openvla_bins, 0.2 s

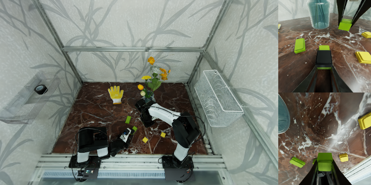R 55 240 855, -1 62 78, 48 69 -54, 31. L -69 323 866, 55 -31 78, 80 47 -38, 31. Camera 886, 0 -64 -77

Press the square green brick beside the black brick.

108 127 129 129 107 111 50 128 128 128 128 128 128 51
